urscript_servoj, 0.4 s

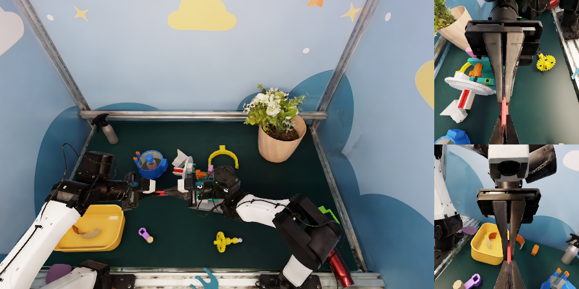R joints 44 95 46 53 -50 -15, 222 87 249, -7 100 4, 95 6 30, 3. L joints -13 61 58 -49 49 65, 219 126 248, 22 -82 -53, -95 -6 -30, 3. Camera -117 -63 898, 63 0 -77, 0 -100 0
servoj([0.7753, 1.6590, 0.7994, 0.9296, -0.8792, -0.2578]) # right
rq_move(246) # right
servoj([-0.2270, 1.0675, 1.0053, -0.8481, 0.8577, 1.1295]) # left
rq_move(246) # left

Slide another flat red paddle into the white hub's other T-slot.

rq_move(216) # right
servoj([-0.2270, 1.0675, 1.0052, -0.8480, 0.8576, 1.1266]) # left
rq_move(255) # left
